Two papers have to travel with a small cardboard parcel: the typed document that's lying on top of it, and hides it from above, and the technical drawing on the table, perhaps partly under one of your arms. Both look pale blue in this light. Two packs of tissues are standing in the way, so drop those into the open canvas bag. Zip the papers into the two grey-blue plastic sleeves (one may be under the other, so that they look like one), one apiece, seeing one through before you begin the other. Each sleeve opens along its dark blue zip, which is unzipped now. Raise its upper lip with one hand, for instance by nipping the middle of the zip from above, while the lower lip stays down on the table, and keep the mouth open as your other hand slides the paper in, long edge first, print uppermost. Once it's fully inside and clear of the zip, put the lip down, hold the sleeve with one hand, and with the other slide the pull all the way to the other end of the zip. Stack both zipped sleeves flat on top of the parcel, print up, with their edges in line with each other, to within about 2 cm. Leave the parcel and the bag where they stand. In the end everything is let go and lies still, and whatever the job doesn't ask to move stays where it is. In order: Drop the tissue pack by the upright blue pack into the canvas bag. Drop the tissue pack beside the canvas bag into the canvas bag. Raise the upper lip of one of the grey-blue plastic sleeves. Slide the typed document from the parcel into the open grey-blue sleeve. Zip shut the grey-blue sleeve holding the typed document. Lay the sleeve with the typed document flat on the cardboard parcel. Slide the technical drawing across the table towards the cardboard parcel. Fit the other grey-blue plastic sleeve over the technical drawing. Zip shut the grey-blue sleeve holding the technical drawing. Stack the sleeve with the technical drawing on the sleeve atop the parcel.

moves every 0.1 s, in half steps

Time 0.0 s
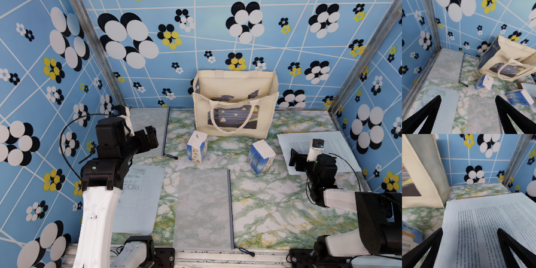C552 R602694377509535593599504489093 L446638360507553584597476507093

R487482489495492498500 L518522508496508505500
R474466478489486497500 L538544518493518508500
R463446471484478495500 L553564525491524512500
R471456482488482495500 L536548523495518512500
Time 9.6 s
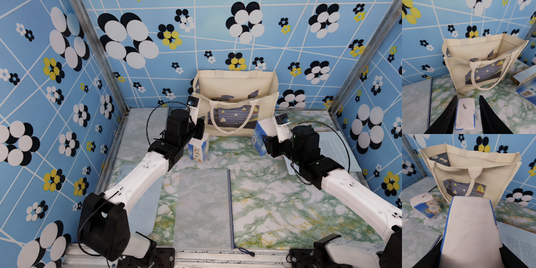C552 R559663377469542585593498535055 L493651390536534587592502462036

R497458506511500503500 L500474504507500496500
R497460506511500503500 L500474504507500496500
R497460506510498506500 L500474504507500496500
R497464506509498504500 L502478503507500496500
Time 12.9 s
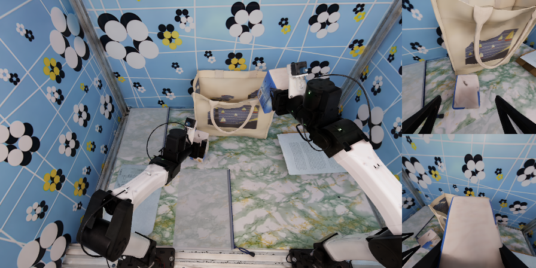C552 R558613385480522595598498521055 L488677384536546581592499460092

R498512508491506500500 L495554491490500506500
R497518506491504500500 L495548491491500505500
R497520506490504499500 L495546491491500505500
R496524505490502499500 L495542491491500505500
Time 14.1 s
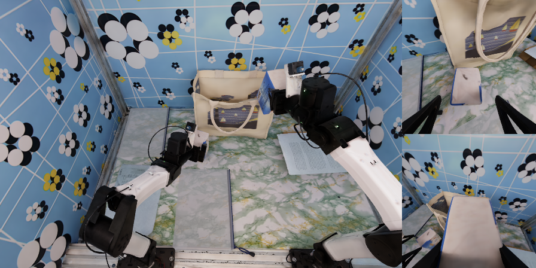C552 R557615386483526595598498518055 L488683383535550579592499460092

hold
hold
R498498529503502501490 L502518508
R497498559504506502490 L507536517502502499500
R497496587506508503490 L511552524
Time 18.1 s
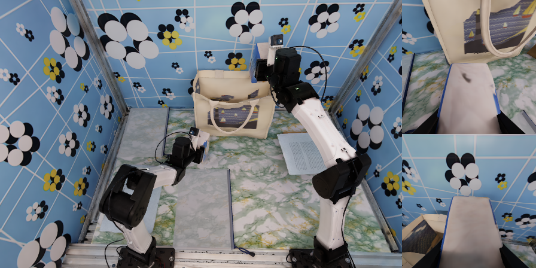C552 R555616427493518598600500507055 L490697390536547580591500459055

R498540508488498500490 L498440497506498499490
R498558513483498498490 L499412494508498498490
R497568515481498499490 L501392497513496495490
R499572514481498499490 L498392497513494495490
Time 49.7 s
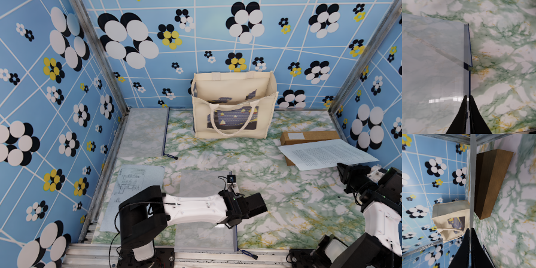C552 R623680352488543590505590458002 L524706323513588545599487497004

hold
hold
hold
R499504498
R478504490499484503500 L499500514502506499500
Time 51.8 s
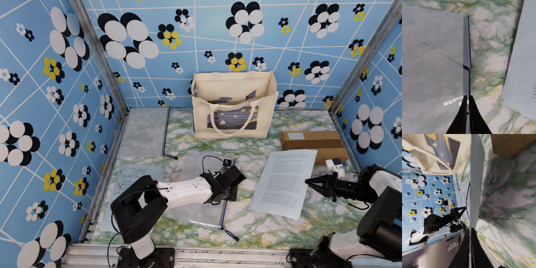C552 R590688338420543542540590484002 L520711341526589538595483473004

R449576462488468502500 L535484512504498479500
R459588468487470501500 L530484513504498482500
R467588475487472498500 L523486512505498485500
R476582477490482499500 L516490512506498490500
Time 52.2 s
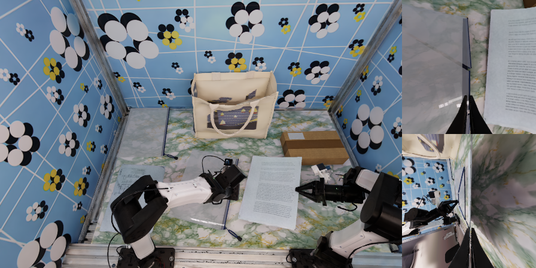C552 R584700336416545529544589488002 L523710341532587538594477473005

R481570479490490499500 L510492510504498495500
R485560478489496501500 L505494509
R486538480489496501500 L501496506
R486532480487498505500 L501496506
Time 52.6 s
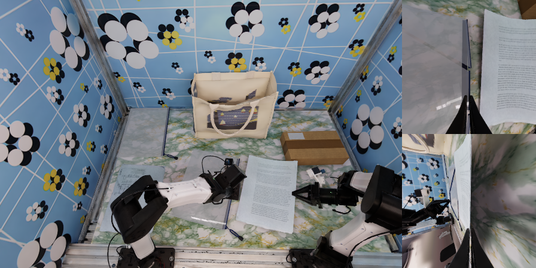C552 R584709336416547528547588492002 L524709341534586538593475473005

R485528478485498506500 L501496506
R482530476483498507500 L500496504
R482528476483498507500 L500496504
R482524476483498507500 L500498504
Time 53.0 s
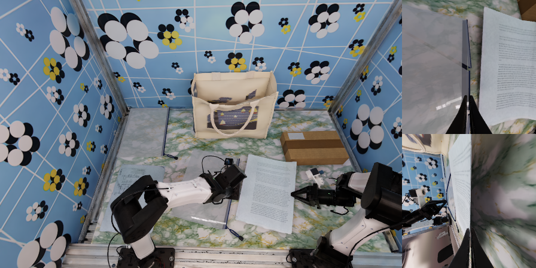C552 R584712336417548528548588493002 L524709342534586538593475473005

R483524475482498508500 L500498504
R482524473482498508500
R482520473482498508500 L497502502
R482514473485498506500 L495504498
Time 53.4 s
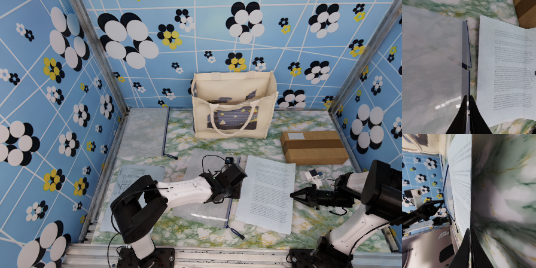C552 R584715336416547528546588490002 L525708342535585540593474473005

R483510475487498505500 L495506498
R483510475487498505500 L495506498
R484508477487496505500 L494506497
R484508477489496504500 L496506498
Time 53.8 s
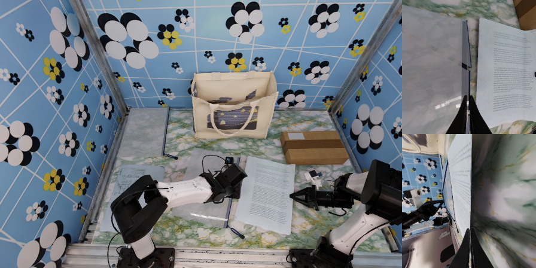C552 R584715336416547527546588489002 L525708342534585540593475474005

R487506477489496504500 L495506496
R489504481490498503500 L496504498
R495502487492498502500 L496504498
R495498491
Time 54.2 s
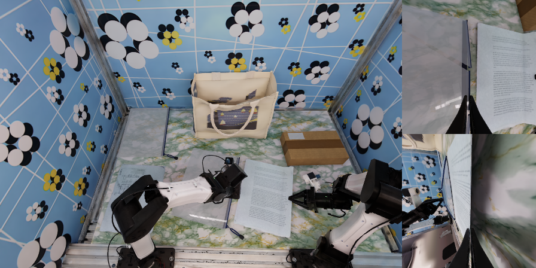C552 R583716334415547525545588487002 L524709342533586540593476474005

R497498495
R499496498
hold
hold
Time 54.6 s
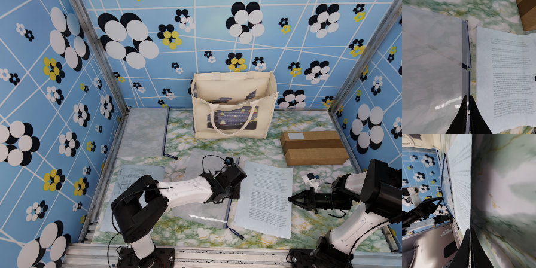C552 R582716333415547523545588486002 L524709342533586539593476474005

R502498503
R502498503
R502498503
R502498503
R502498503
R502498503
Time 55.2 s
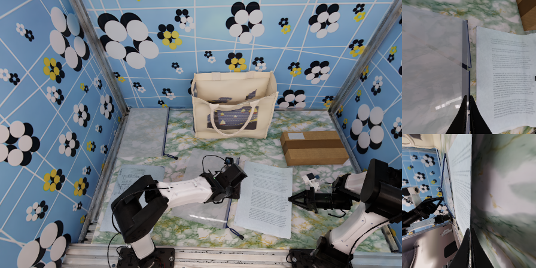C552 R582716333415547523545588486002 L524709342533586539593476474005

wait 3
L499500498499500498500
L500500500498500497500
L501500497497500495500
L501500497496500493500
L502500496496500493500
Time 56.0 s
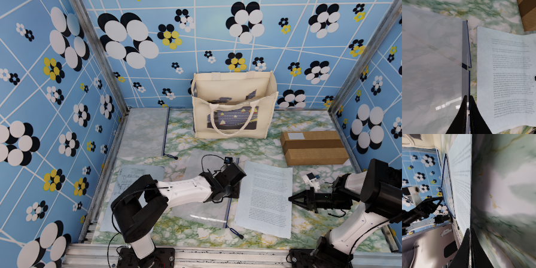C552 R582716333415547523545588486002 L524709343534586539593475474005

L502500496497500495500
L502500495
L502500495
L502500495
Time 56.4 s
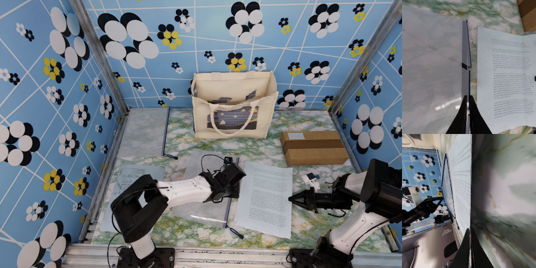C552 R582716333415547523545588486002 L524709343534586539593474474005

L502498496
L501498497
L501496497
L501496497
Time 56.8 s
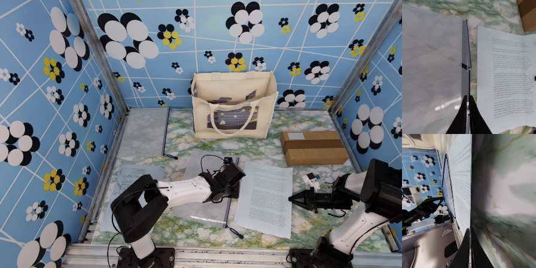C552 R582716333415547523545588486002 L524709343535586538593474474005

L501496497
L501498497
L501498497
hold
R490500503
R480498505
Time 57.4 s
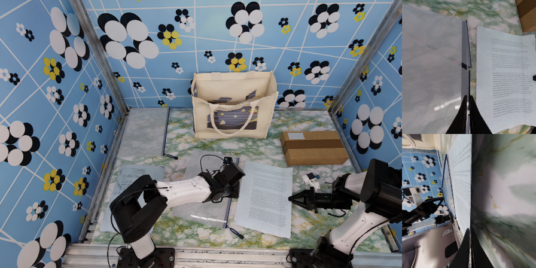C552 R582716333415547523544588485002 L524709343535585538593473474005

R472498507
R466498505
R458498510
R452500516
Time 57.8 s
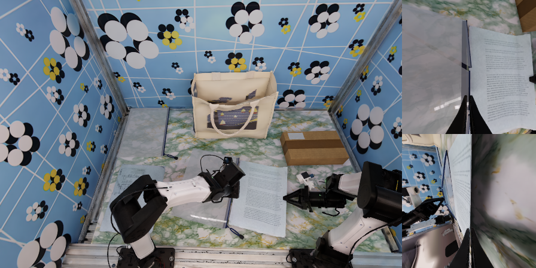C552 R576716334414547521545588485002 L524709343535585538593473474005

R437500522
R430500531504504500500
R422500537504506500500
R418498542504508500500
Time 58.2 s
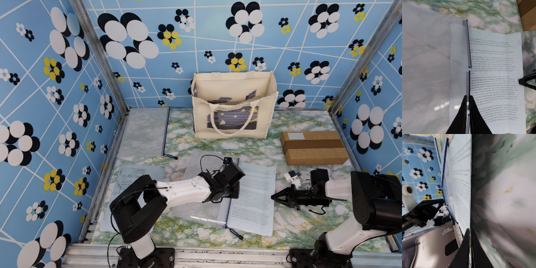C552 R563716335414547519545588486002 L524709342535586537593473475005

R436496541504510500500
R438496544506512499500 L502498503
R434496546506512499500 L503498505
R441496543508512498500 L502498503
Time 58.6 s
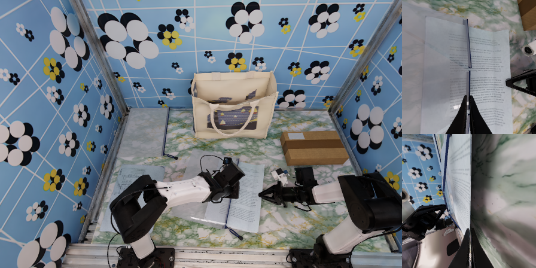C552 R553716338413547517545588485002 L524709342535586537593473475005

R438498544508512498500 L500498504
R433496545508512498500 L502498503
R443498542510512497500
R447494544510512497500
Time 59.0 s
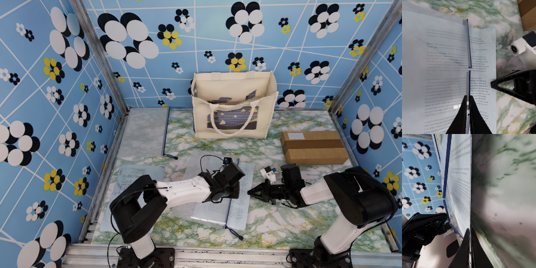C552 R542717341414547517545588485002 L524709342535586537593472475005

R449494543508514498500 L502498503
R463494540509512500514
R480494534509512500508
R497492531511512499500
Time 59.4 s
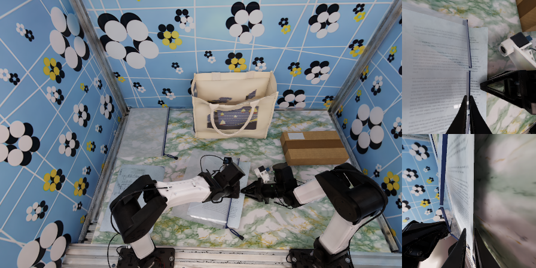C552 R536718342414549517546587481010 L524709342536586537593472475005

R499488531515510498500
R499486531516508500500
R498486529516506500500
R498486524516504500500
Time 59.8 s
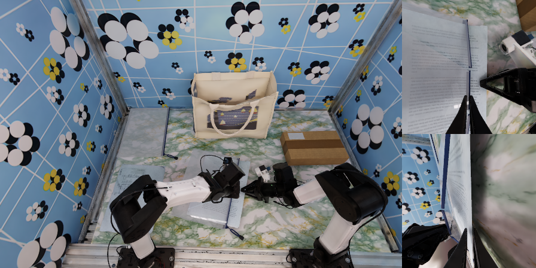C552 R536717344415549520546587482009 L524709342536586537593472475005

R509490516512502498500
R521494504507502496500
R530498497504500495500
R536498491503500494500
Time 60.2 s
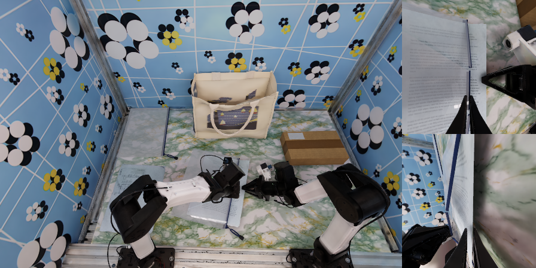C552 R538716346416549524547587485009 L524709342536586537593472475005

R541504483500498491500
R541510475497496490500
R530520472493496488500
R516528472490496487500
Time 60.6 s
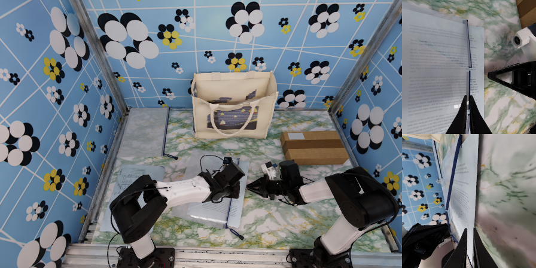C552 R542716347418552526550586485009 L524709342536586538593472475005

R508530473491496489500
R505530481493496492500
R505530484495496496495
R502532483495496496495
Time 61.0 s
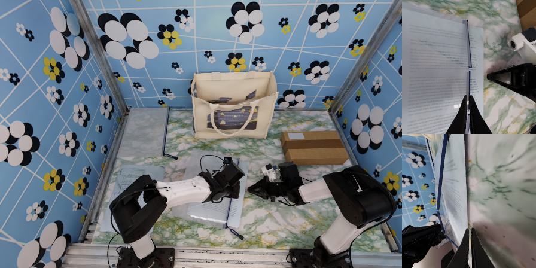C552 R543719346420555524553583483003 L524709342536586538593472475005

R492520493499500498500
R483512503501502497500
R476512502
R472512504496504498500
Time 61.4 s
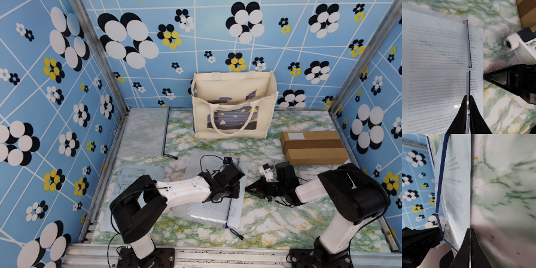C552 R540720347420555525553584485000 L524709342536586538593473475005

R471514505494504497500
R468514504494504497500
R468514504494504497500
R470514503494502497500
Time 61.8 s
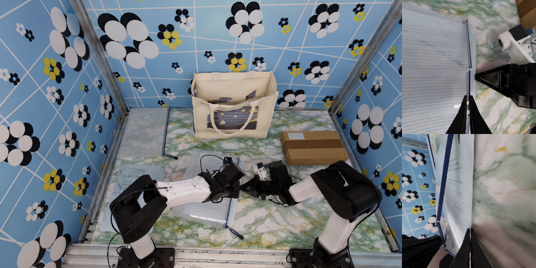C552 R533720348420555525553584485000 L524709342535585538593473475005

R473514501494502497500
R476514502494502497500
R478516498494502497500
R481516499494502497500
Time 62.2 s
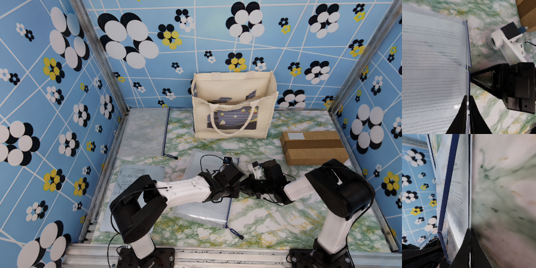C552 R529720350420555525553584485000 L524709343535585538593473475005

R483516498494502497500
R485516497494502497500
R483516498494500497500
R480516497493500495500 L503500498
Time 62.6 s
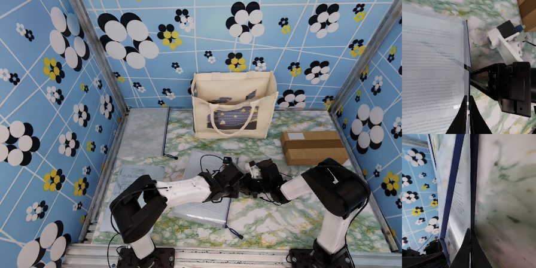C552 R525720351420554525552584485000 L523709343534586539593474475005

R488516495493500495500 L505500497
R497516490493500495500 L505500497
R503510489493500495500 L505500497
R503504489493500495500 L504500500
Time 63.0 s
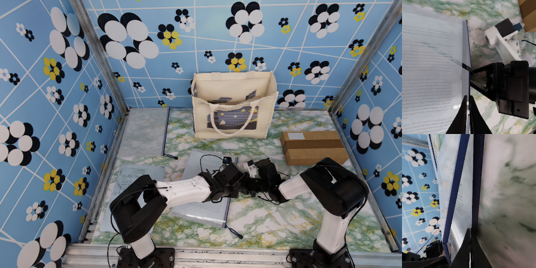C552 R524720351420554525552584485000 L523709343534586539593474476005

R509496483493498495500 L504498500
R514488480493496495500 L506500499
R529478479495496496500 L503500498
R540476477
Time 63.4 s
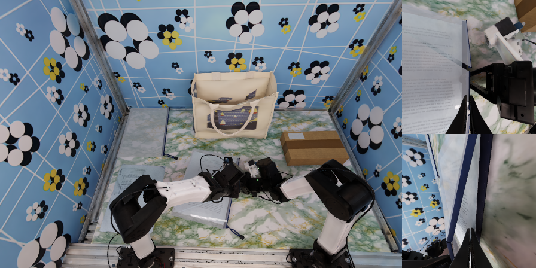C552 R525717350421556524553583484000 L524709343536585538593472475005

R544480473 L496502500
R545490470495496498500 L496502500
R537498468494494497500 L496502500
R532498471495494498500 L496502500
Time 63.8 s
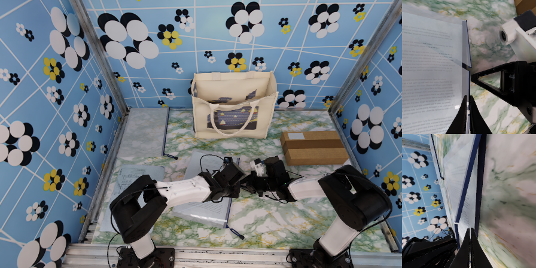C552 R531714350421556525553583484000 L524709343536585538593472475005

R526498474495494498500 L496502500
R525498475495494498500 L496502500
R524498473495494498500 L496502500
R524498473496494500500 L497502499
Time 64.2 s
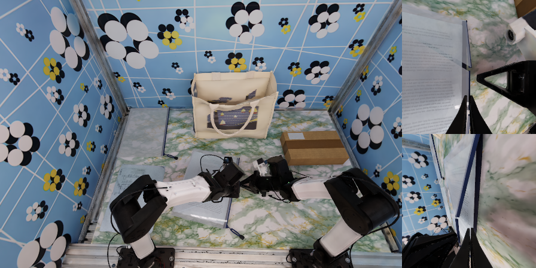C552 R533712349421556525554583484000 L524709343536585538593472475005

R522500474496494500500 L497502499
R517502477496494500500
R510504478496494500500 L497502499
R509504479496494500500 L497502499
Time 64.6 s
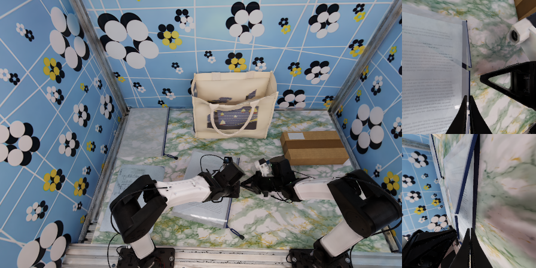C552 R535712348421556525554583483000 L524709343536585538593472475005

R507504480496494500500 L497502499
R507504480496496500500 L496502500
R507502484 L497502499
R503502489 L497502499
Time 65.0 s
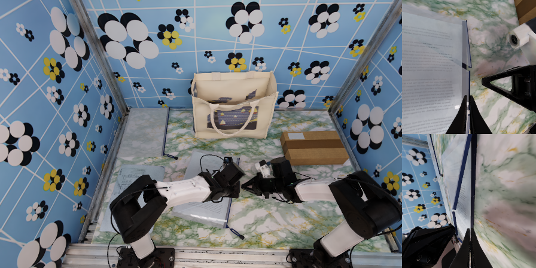C552 R536713346421557522554582483000 L524709343536585538593472475005

R502500496
L496502500
L496502500
hold
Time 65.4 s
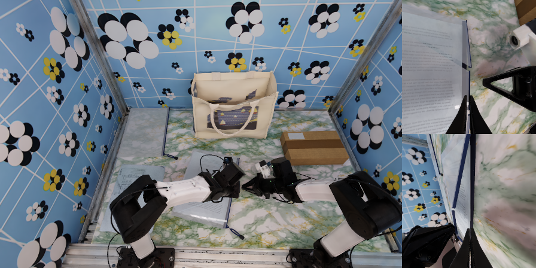C552 R536713346420557522554582483000 L524709343536585538593472475005

hold
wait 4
R501492477511492491500 L502516499503500510500
R504486454521484484500 L503532498505500518500
R506480434530476476500 L504544500508500526500
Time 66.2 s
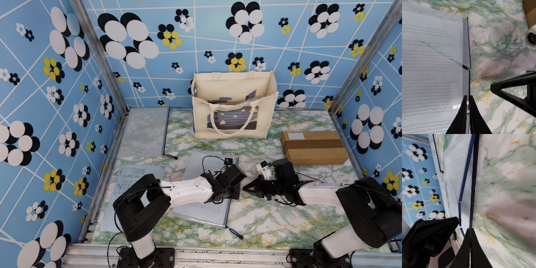C552 R537710342421557522557582490000 L524712342531587539594478475005

R505484428534474471500 L506546499509500527500
R508498424531474466500 L503538501507500521500
R510508425530474464500 L501530502506500515500
R511514430531476462507 L502514503504500507514
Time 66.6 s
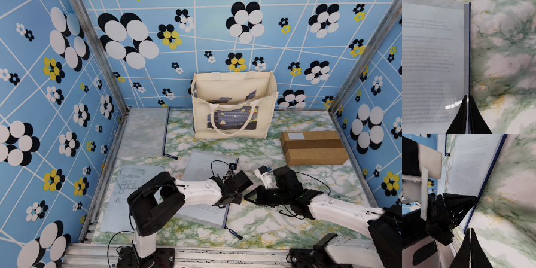C552 R536705330424562522565575515000 L524719342521589541596490474006

R511516434531476462507 L503504505502500503511
R509518439531478462509 L505500504503500501507
R510520444533480461506 L502502503
R510522444534480462507 L504500502
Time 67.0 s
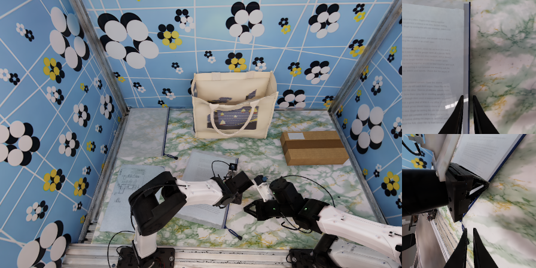C552 R534705318430568521570561538010 L524719342520589542596491474016

R509522447534482462505 L504500502
R507520455537482463507 L502474503
R506518462537484463505 L501448502
R506516469539484464508 L486442487490500503510
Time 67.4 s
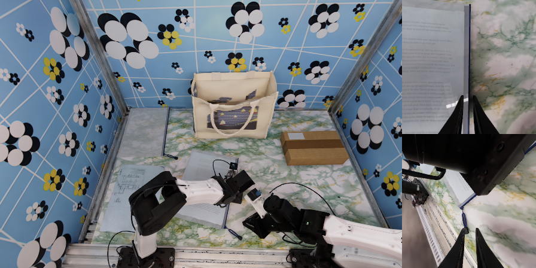C552 R533707307437574522570542558018 L524717342518589542596492474017

R502510476540486466505 L469440474481500506510
R498502480541486467507 L448454456469502511519
R492496482543484471505 L434474441459504512514
R487488485544484473508 L421488434453502515521
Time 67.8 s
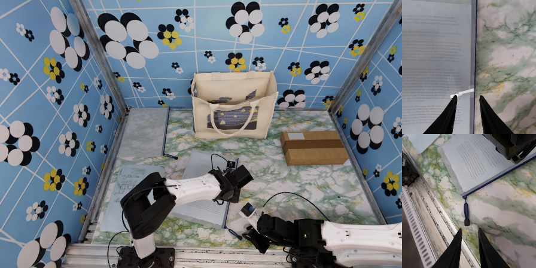C552 R532709299445579526565520573028 L518712338513594530597495475041

R486488483544484473505 L420494428450504517514
R489486497535492480500 L423492424449506515521
R494486510525500491500 L427490424451506514514
R497486520516506496500 L448484440463504507508
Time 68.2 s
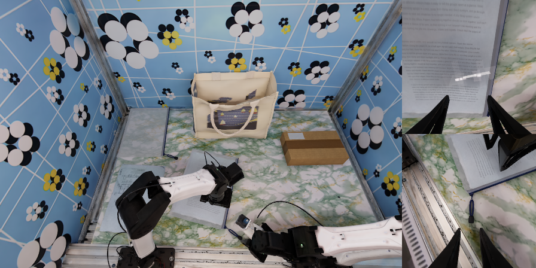C552 R531709295450581532559505580031 L508713331504599511597499475065

R496486518512506498500 L453484446466504505514
R495486515509506500500 L458484450470504503514
R493486511509504500500 L457486453471504505507
R492488509507504501500 L461486455472504504500
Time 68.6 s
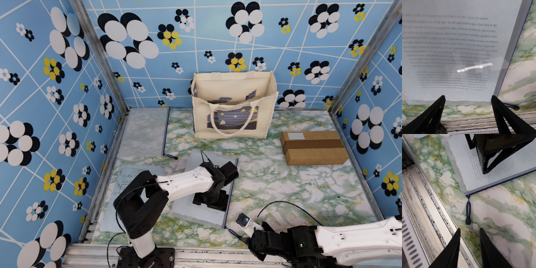C552 R531708297451580536561502579031 L501713325499600497597501475078

R497494506 L472486463480504502500
L478494469484502500505
L482498473487502498505
L482504476487502498500
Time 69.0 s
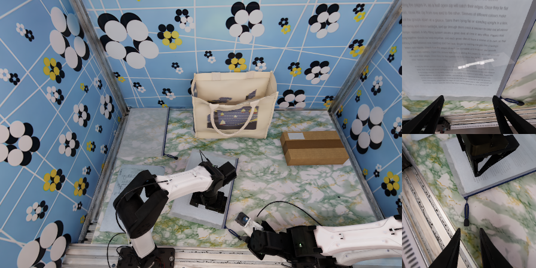C552 R531708298452579538562500578031 L499713323497600492596501474083

L482508476488500500500
L483510478488500500500
L485512478488500500500
L487510482490500499500
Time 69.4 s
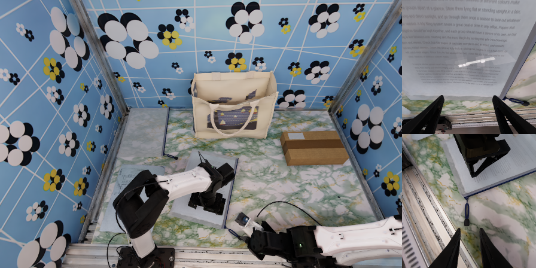C552 R531708298452579538562499579031 L498714322496599490596501473083

L490506483490500499500
L491506484492500498500
L491504484492500498500
L491504484492500498500
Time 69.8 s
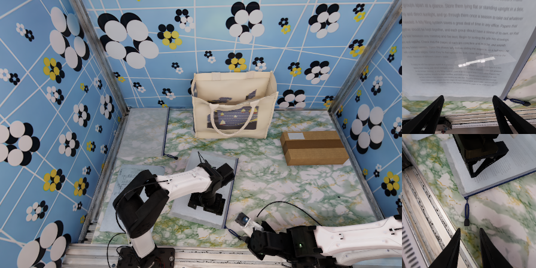C552 R531708298452579538562499579031 L497715321496599489596501473083

L491502484492500498500
L495500487493500499500
L498498492
L499496494
